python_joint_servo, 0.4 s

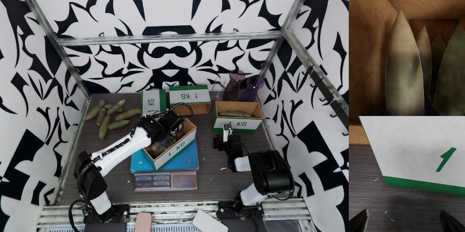R joints 4 91 19 40 3 -2, 364 -286 52, 85 1 -52, 5 -100 6, 91. L joints -49 101 94 -63 -14 3, 287 29 187, 37 -8 -93, -71 -67 -22, 38. Camera -117 -9 959, 57 -1 -82, -3 -100 -1
right.servo_j([0.067, 1.595, 0.331, 0.706, 0.047, -0.030])
right.gripper.move(0.091)
left.servo_j([-0.855, 1.765, 1.634, -1.095, -0.237, 0.047])
left.gripper.move(0.038)

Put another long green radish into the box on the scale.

left.servo_j([-0.851, 1.751, 1.583, -1.058, -0.233, 0.051])
left.gripper.move(0.000)
